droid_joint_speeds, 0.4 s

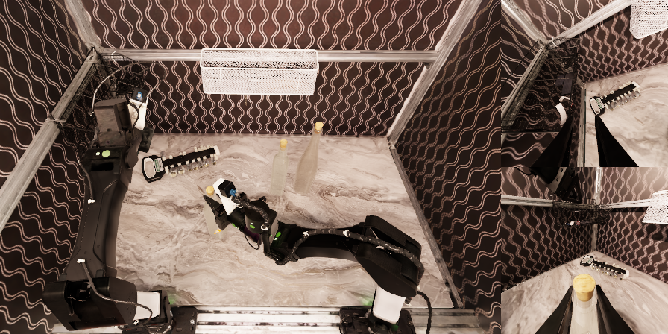R joints 64 106 61 43 13 0, 279 165 247, 64 76 -3, 77 -64 0, 29. L joints 6 78 87 -35 -8 24, 412 368 383, 87 23 -44, 2 -90 -43, 32. Camera -125 54 892, 62 0 -79, 1 -100 0

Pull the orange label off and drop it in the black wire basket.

[-0.03, -0.20, 0.19, -0.39, -0.09, 0.01, 1.00, -0.86, -0.89, -1.33, 0.82, -0.79, 0.11, 0.71]
